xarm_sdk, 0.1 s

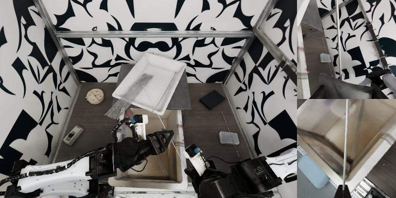R 33 -108 283, 39 49 -78, 62 -77 -17, 2. L 143 -26 361, 57 -80 -16, -29 -38 88, 61. Camera -106 48 903, 61 -1 -79, 0 -100 1
right.set_servo_cartesian([33.3, -108.1, 282.9, -167.9, -36.9, 31.6])
right.set_gripper_position(21)
left.set_servo_cartesian([142.9, -26.4, 361.3, 100.4, -26.6, 30.8])
left.set_gripper_position(569)

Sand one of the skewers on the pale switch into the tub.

right.set_servo_cartesian([33.4, -108.5, 282.8, -167.9, -36.9, 31.6])
right.set_gripper_position(0)
left.set_servo_cartesian([142.4, -29.0, 352.1, 102.2, -26.4, 29.9])
left.set_gripper_position(532)
